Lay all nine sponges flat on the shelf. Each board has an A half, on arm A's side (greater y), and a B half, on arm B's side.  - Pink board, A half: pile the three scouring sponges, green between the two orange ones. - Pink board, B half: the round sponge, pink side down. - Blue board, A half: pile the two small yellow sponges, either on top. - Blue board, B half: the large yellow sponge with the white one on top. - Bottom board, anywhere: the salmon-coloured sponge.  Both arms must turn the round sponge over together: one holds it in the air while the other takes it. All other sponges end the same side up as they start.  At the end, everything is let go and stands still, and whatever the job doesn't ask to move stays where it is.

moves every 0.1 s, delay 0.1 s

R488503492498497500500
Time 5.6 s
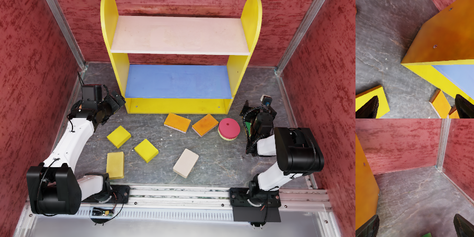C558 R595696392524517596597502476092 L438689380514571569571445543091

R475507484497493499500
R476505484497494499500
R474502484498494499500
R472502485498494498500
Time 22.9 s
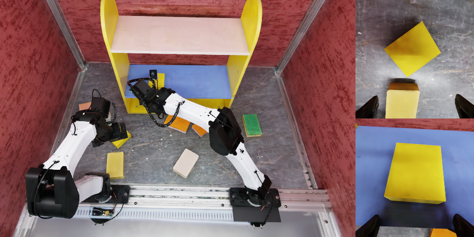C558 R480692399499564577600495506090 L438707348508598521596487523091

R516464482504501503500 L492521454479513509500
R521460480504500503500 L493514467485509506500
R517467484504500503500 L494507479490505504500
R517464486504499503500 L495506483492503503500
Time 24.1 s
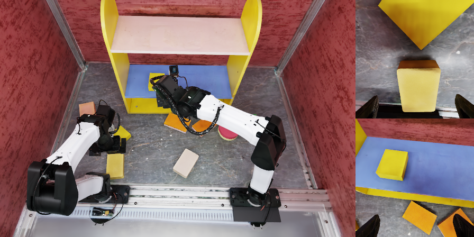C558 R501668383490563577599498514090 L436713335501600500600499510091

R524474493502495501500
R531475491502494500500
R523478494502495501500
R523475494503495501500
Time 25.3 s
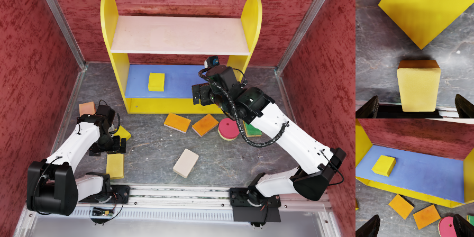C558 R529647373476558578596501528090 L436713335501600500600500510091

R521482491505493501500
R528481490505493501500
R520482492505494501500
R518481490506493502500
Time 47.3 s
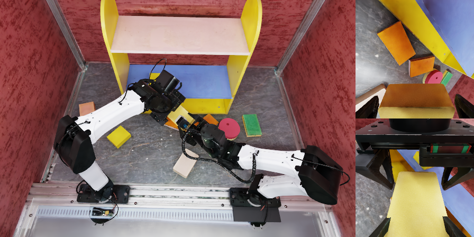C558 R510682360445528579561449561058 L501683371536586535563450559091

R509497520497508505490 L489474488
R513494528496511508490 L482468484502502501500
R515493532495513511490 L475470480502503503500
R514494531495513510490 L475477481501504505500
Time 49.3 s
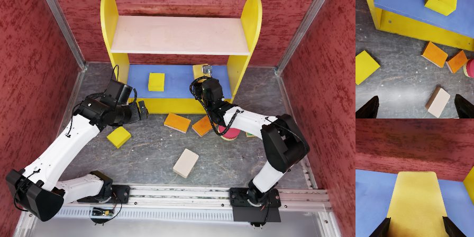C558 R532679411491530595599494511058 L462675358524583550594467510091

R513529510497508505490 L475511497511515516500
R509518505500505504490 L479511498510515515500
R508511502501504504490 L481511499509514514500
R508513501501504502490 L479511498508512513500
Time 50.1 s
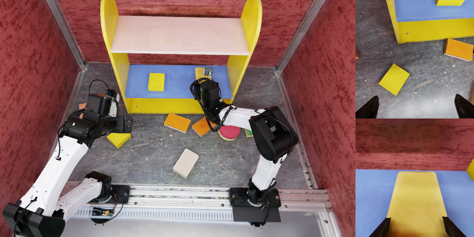C558 R534687415495531595600499505058 L448679356517578560599489487091

R509513497498503500490 L491508499504507507500
R509514497497503499490 L492507499504507506500
R509514497497503499490 L493507499504507506500
R508512498497503499490 L495507500503505505500
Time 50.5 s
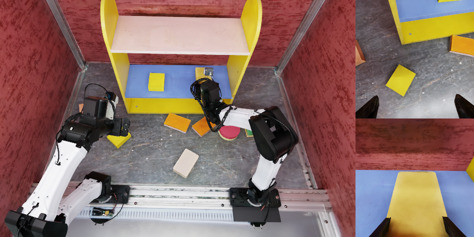C558 R534687415495531595600500505058 L445680355515577562598496481091

R506509499 L498506500502504503500
R504504499 L499505501501503502500
R502503499 L499505501
R501502499 L499505501
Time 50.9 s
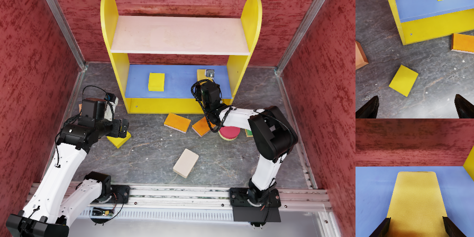C558 R536690415498532595600500502058 L444680355515576563598499478091

R501502499 L500505501
R501502499 L500504501
L500502501
hold
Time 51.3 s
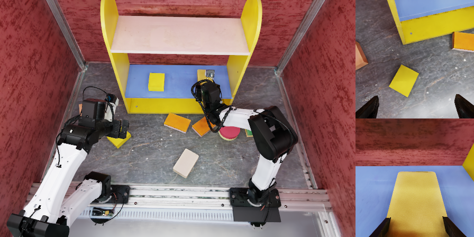C558 R536690415498533595600500502058 L444682355515577562597500477091

hold
hold
hold
hold
R500500500500499500534 L495508500501504499500
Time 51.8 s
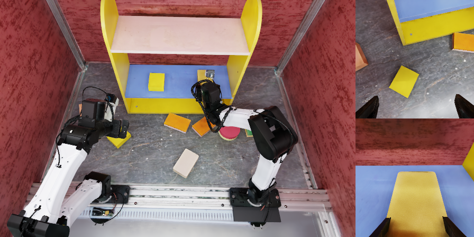C558 R536690414498533594600500502058 L444682355515576563597500476091

R499500500500499500534 L490516501502508498500
R499499500500499500522 L485526501504515498500
R498497500 L488530502506522497500
R498493486 L491531502509527496500
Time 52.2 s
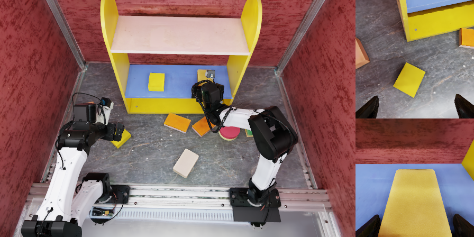C558 R537691414499534594600499502090 L437689355517576563597498475091

R498488472 L495529502512530496500
R498486473 L503517503511526496500
R500480469 L505513502513525497500
R503476468501500501500 L504511501514524497500
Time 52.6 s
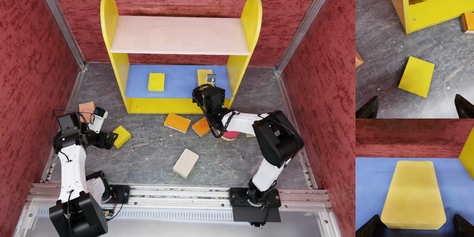C558 R537691408498535594600498503090 L431701354531573561591496459091

R507476463500500501500 L500516499513521496500
R513471464498499501500 L500519497512520495500
R518472466495498501500 L501521496513520495500
R522475466492497500500 L501520494514519495500
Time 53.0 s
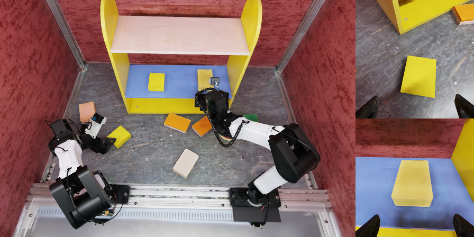C558 R539684397496535593600499505090 L427708354543567561584496446091

R515487476493497499500 L505510496512516496500
R518492477490496498500 L508499499510512497500
R520493476488495498500 L510493500508508498500
R526485472487494498500 L509492500505505496500
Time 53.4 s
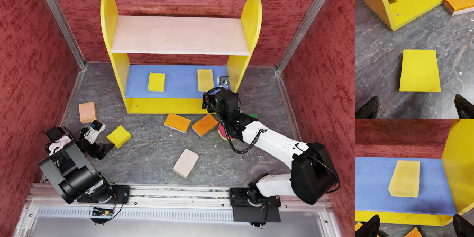C558 R544677390494539592600499507090 L426714353550562560577500436091

R517480479492494500500 L509494499502503495500
R515476479493493500500 L509494498501502494500
R516478477491492499500 L508496498500501494500
R522475473490492498500 L506497498499500495500
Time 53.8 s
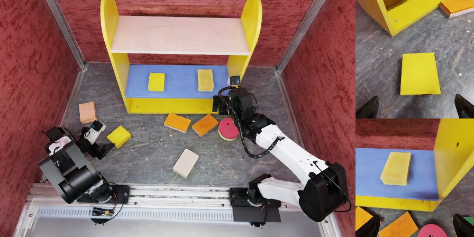C558 R553674384493549587600499509090 L427713353552560561574504433091

R514476479493493499500 L504498498499500496500
R512478478493492499500 L502500499
R511485477492492499500
R514483477492493499500
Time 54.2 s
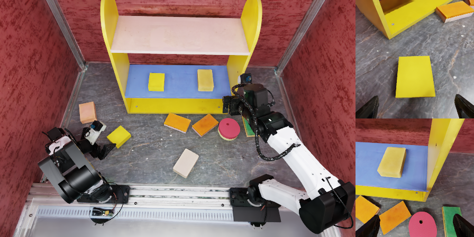C558 R561668377490557581599500512090 L428712353555557561574500433091

R511480478495493500500
R507481482496493500500
R504485484497493500500
R502486487498494500500
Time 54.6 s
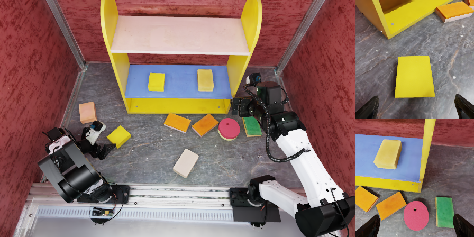C558 R567665372489562577599500514090 L429712353555557560574499433091

R501485488499494500500
R501483490500495500500
R502482491501496500500
R502483491501496500500
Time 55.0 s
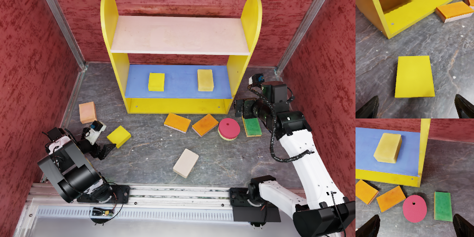C558 R569664369488567574599500516090 L428712353555557560574499433091

R501484492501496500500
R499485494502496501500
R497486496503496501500
R497487497503497501500
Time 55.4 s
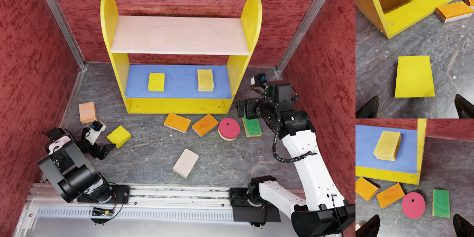C558 R570663367487568572599500517090 L428712353555557561574499433091

R497486498503497501500
R497486498503497501500
R497487499504498501500
R498492499
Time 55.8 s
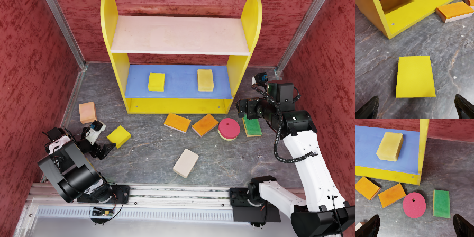C558 R570661367485567573598501519090 L428712353555557561574500433091

R499497500
hold
hold
hold
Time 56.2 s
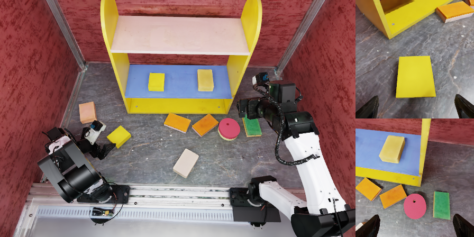C558 R570659366485566574598501520090 L428712353555557561574500433091

L504511504499499501494
L507520509499499502494
L508521507
L508525506498498502500
L504522508499497502500
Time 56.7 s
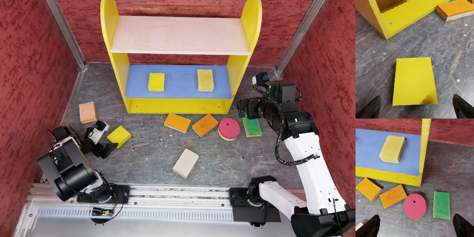C558 R569659366485566574598501520090 L430715355556557560573500432086

L504523508499498502500
L504520508499498502500
L502516507500498503500
L501512505501498503500
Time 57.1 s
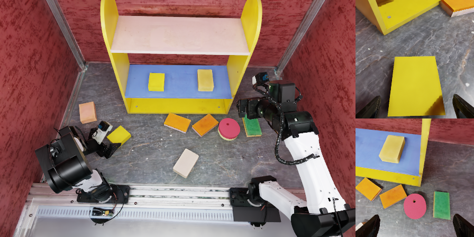C558 R569659367485566574598501520090 L432722357555558560575499433086

L501512503500498503500
L502512502
L504513501
L504513501
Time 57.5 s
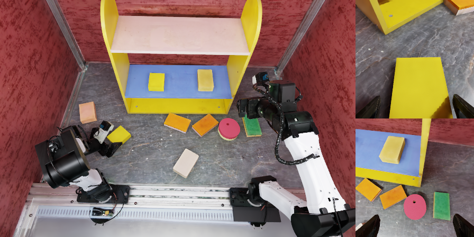C558 R569659367484565574598501520090 L432723359554558562575500434086

L503512500
L502509499
L501506498
L502505497
